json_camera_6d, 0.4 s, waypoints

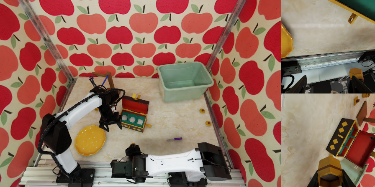R -37 293 709, -13 -10 99, -29 -95 -14, 37. L -148 200 766, 25 84 48, 97 -22 -11, 73. Camera 885, -1 -61 -79
{"right": {"position": [-0.037, 0.293, 0.709], "rotation": [-0.949, 0.302, -0.093, -0.289, -0.948, -0.135], "gripper": 0.037}, "left": {"position": [-0.148, 0.200, 0.766], "rotation": [-0.015, -0.492, 0.871, 0.969, -0.222, -0.108], "gripper": 0.073}}

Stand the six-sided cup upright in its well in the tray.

{"right": {"position": [-0.049, 0.219, 0.770], "rotation": [-0.999, 0.001, -0.048, -0.015, -0.957, 0.291], "gripper": 0.000}, "left": {"position": [-0.285, 0.134, 0.837], "rotation": [0.275, -0.738, 0.616, 0.927, 0.034, -0.373], "gripper": 0.074}}
